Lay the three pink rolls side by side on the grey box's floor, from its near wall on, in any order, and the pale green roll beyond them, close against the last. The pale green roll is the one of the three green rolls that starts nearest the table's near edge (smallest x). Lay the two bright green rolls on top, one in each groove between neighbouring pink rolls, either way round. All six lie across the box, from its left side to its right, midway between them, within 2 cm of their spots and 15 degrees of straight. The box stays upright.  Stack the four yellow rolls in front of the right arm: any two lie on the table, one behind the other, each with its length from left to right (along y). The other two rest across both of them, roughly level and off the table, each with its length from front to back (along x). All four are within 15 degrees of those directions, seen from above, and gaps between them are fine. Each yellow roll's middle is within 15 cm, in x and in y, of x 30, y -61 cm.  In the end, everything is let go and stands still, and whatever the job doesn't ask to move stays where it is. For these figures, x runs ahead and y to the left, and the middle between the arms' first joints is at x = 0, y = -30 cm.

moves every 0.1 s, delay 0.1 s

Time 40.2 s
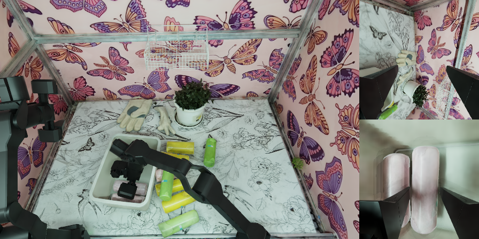C551 R445713333470594483512521597050 L399628370499563578501422563085

R501486503
R503488503500500499529
R503487503500501499529
R504486503500501500517
R504486503
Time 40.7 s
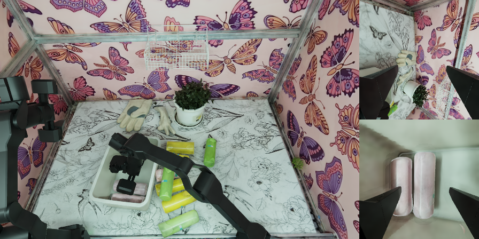C551 R445705334470594483512521597081 L399628370499563578501422563085

R504486502
R503485503
R504486503500501501500
R505486503500502501500
R505487502
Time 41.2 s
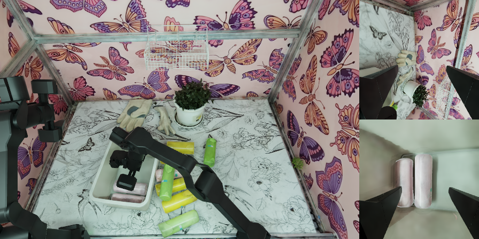C551 R447698335469594484513521597080 L399628370499563578501422563085

R505487501500502501500
R505485502
R506486501499503501500
R507486501499504500500
R507487501499505500500
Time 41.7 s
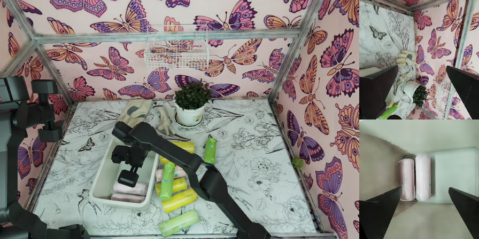C551 R450691336467593485517521596080 L399628370499563578501422563085

R507487501499504500500
R509487500498505500500
R510489500497507498500
R510489499497508498500
R510489500497508498500
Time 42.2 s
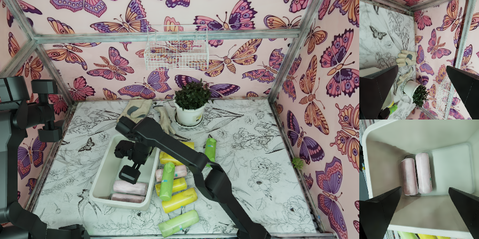C551 R454685336466593486526524594080 L399628370499563578501422563085

R511490499497509499500
R511491499497511500500
R512491498497512500500
R511493498497511500500
R510495498496511500500
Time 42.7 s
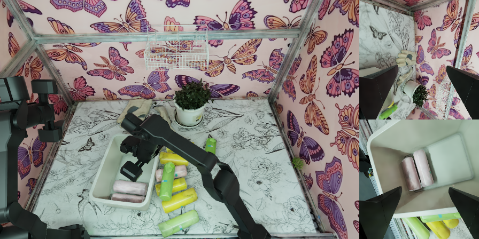C551 R459680335465593488542527587080 L399628370499563578501422563085

R508496498497510500500
R508497499498510500500
R508498499498510500500
R507498499497509500500
R507498499498508500500
